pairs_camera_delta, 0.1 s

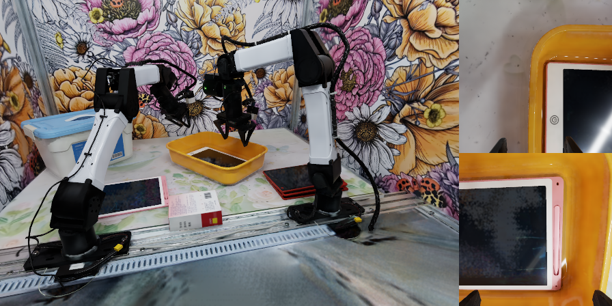R 20 -48 841, 7 86 50, 72 30 -63, 89. L -186 -117 1010, 39 65 65, 76 17 -63, 44. Camera 411, 0 -92 -39

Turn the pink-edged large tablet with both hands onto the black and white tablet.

R: position x=+0 y=+36 z=+16 rotation rx=+0.8 ry=+0.9 rz=-2.3 grip=+1 | L: position x=+0 y=+16 z=+7 rotation rx=+0.0 ry=+0.3 rz=+0.1 grip=-1
